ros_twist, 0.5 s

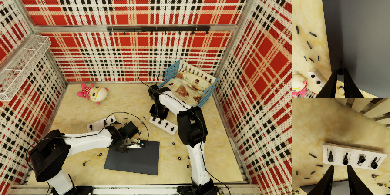R 401 -130 59, 5 0 -100, -39 -92 -2, 30. L 244 63 43, 32 -5 -95, -94 11 -33, 14. Camera -118 -56 885, 64 0 -77, 0 -100 0

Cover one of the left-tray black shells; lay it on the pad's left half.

right_twist: {linear: {x: -0.001, y: 0.002, z: 0.001}, angular: {x: 0.00, y: -0.01, z: 0.01}}
right_gripper: {position: 0.030}
left_twist: {linear: {x: -0.002, y: -0.001, z: -0.002}, angular: {x: -0.01, y: 0.00, z: 0.00}}
left_gripper: {position: 0.009}
